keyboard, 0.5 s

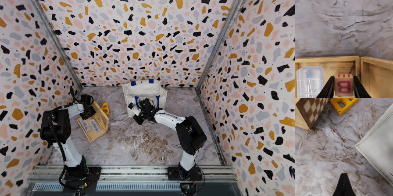R -76 771 477, -62 73 29, 47 4 88, 0. L -445 850 546, -26 90 34, 75 -3 66, 31. Camera 884, 1 76 65, 100 -2 0

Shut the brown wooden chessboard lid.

R> a97 f34 w16 i3 q14 j8 L> d1 r18 s9 k2 z8
